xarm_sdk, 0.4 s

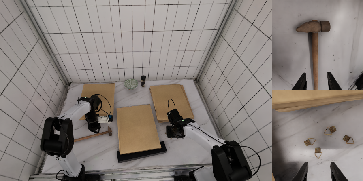R 263 -221 59, 26 0 -97, -1 -100 0, 42. L 275 257 76, -14 -4 -99, -94 -29 15, 35. Camera -113 1 919, 65 1 -76, 2 -100 0
right.set_servo_cartesian([262.7, -221.4, 59.1, 179.8, -14.9, -0.3])
right.set_gripper_position(384)
left.set_servo_cartesian([275.5, 256.9, 75.8, 171.3, 0.0, -72.8])
left.set_gripper_position(318)

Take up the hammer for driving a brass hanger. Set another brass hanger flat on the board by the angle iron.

right.set_servo_cartesian([264.1, -220.1, 36.5, 180.1, -15.2, -0.2])
right.set_gripper_position(387)
left.set_servo_cartesian([273.4, 262.0, 49.2, 171.4, 0.0, -72.7])
left.set_gripper_position(313)
